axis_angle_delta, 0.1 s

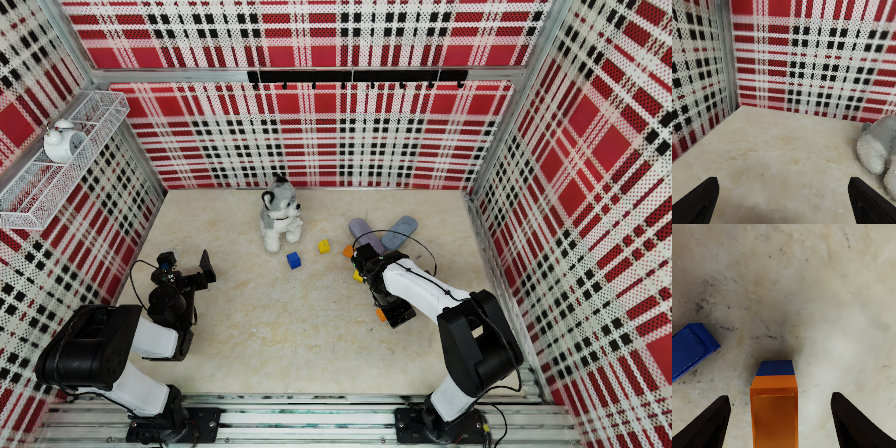R 262 -226 65, 13 -30 -94, -91 -42 1, 71. L 370 333 141, 98 18 -3, 18 -98 6, 95. Camera -119 -73 887, 63 1 -78, 0 -100 -1

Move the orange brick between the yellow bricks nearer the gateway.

right position: 1.0 0.5 5.0; rotation: 0.10 0.09 0.99 1.3; gripper: 8.9
left position: 0.0 0.0 0.0
